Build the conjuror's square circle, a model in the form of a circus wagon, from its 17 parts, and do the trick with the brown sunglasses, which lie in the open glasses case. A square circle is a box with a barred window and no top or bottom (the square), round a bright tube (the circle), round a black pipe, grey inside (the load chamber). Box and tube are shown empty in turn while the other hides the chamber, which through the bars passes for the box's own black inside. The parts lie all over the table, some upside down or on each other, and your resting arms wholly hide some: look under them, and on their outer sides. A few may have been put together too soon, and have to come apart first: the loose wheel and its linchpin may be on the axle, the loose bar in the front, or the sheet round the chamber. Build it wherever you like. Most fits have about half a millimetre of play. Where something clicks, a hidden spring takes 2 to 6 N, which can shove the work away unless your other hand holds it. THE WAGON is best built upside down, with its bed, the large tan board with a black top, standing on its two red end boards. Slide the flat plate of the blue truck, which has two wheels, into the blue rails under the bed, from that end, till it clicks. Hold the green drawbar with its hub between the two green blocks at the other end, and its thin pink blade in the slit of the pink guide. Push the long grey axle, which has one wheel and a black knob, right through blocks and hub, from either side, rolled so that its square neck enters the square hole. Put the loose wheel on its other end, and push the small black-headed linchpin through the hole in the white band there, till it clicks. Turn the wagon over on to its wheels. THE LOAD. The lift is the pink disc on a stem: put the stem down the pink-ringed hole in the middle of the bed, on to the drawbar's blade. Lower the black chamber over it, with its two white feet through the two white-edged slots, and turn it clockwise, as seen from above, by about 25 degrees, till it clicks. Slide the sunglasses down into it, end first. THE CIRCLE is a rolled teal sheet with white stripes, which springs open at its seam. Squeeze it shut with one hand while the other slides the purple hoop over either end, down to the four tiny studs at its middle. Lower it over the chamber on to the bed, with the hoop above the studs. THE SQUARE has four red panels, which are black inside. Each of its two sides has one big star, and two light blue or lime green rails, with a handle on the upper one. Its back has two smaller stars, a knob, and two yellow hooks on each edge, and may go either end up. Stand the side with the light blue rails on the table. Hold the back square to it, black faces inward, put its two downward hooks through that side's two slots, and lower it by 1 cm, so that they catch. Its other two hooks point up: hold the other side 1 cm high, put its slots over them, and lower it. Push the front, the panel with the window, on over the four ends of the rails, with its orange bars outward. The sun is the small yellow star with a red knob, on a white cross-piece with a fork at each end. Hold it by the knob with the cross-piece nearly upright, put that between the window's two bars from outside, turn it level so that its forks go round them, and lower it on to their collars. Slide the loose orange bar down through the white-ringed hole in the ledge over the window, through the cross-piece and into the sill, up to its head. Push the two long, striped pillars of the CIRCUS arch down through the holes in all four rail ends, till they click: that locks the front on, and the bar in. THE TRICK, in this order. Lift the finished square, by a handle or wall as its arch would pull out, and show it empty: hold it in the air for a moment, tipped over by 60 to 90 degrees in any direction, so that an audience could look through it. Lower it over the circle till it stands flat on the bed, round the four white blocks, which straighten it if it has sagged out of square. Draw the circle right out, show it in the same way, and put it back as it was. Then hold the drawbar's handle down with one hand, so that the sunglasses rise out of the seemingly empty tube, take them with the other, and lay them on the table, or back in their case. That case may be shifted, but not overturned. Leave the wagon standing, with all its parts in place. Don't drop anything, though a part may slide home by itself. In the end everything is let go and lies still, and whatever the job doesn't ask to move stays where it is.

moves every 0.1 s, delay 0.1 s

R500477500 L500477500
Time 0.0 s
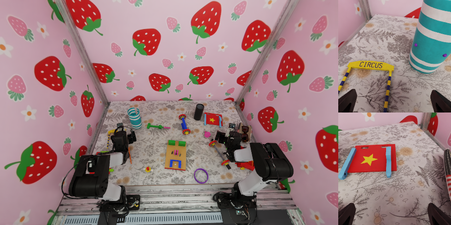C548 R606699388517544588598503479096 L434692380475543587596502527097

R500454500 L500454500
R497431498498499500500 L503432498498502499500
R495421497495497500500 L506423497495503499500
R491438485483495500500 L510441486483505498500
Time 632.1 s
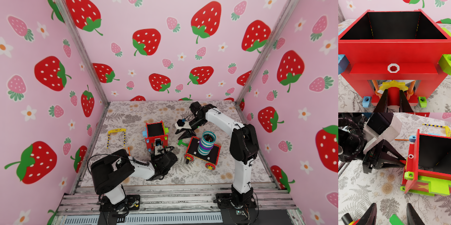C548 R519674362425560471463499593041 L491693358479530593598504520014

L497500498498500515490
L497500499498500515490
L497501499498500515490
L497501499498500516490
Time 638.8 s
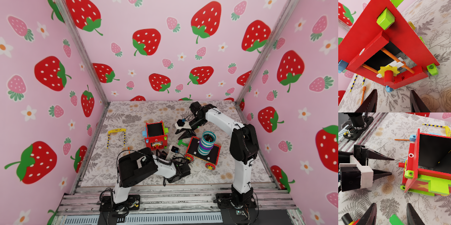C548 R519674362425560471463499593041 L495697350462522590571569513043

L495496499502500504500
L495496499502500504500
L496497499502500504500
L497498500502500503500
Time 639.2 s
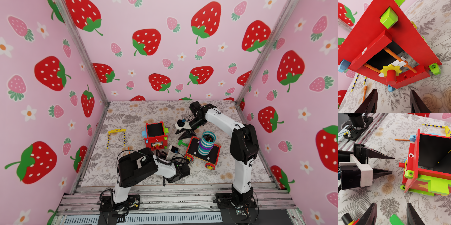C548 R519674362425560471463499593041 L494697350461521590570570514043

hold
hold
hold
hold
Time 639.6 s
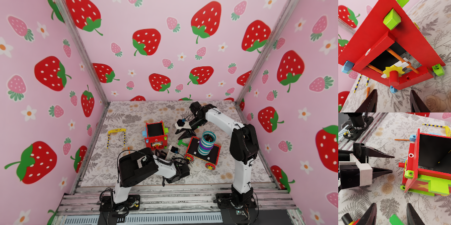C548 R519674362425560471463499593041 L493696350461519590569571515043

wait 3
L494479501497498497500
L488457503494496494500
L485437504492495490500
L484426505490494488500
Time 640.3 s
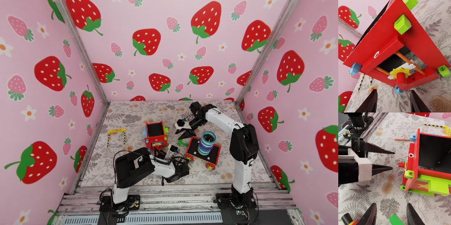C548 R519674362425560471463499593041 L492690350460521589570570515043

L481430504487494489500
L477438502483494492500
L471452501479493491500
L469461501478493489500
